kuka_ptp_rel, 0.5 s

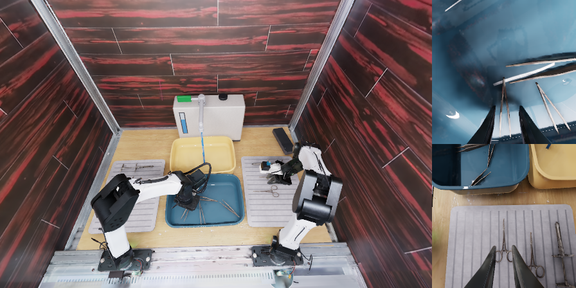R joints -20 99 75 -77 -32 -110, 283 -311 125, 1 55 -83, 100 -5 -2, 23. L joints -49 107 65 -48 0 -26, 212 65 20, 0 0 -100, -40 -92 0, 34. Camera -125 -57 894, 63 -1 -77, -3 -100 0

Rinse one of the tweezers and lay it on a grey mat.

R: PTP_REL {A1 -0.02, A2 -0.04, A3 -0.02, A4 -0.30, A5 -0.38, A6 -0.13}
R: GRIP(23.6)
L: PTP_REL {A1 -0.01, A2 0.17, A3 0.60, A4 -0.74, A5 -0.03, A6 -0.01}
L: GRIP(0.0)
